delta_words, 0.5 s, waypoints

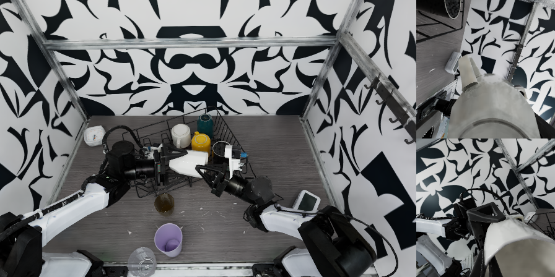R -24 600 369, -90 -27 35, 17 53 83, 8. L -80 631 400, 96 16 23, 9 -96 27, 95. Camera 889, 0 78 63, 100 0 0

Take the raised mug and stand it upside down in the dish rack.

R up 1 near 1 tipaway 1 close 8 L right 2 up 10 away 8 tipaway 1 ccw 1 tipright 1 close 42
